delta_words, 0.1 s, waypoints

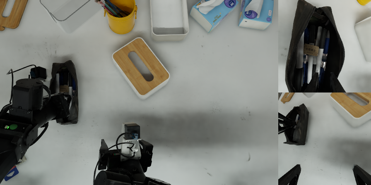R -35 743 36, -28 68 68, 95 28 11, 88. L -206 792 165, 28 83 48, 92 -38 12, 18. Camera 868, 2 97 23, 100 -2 0

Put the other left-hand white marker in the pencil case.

R left 1 tipright 1 open 1 L left 20 up 60 near 30 tipaway 1 tipright 1 open 40
